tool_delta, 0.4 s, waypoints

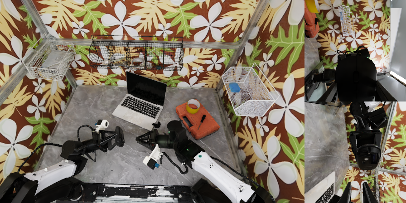R -56 635 273, -96 25 15, -24 -97 4, 19. L -155 630 289, 95 -22 24, -22 -97 -4, 56. Camera 888, 0 79 61, 100 0 0

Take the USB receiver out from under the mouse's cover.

R501515499495497493499 L500500500500500500490
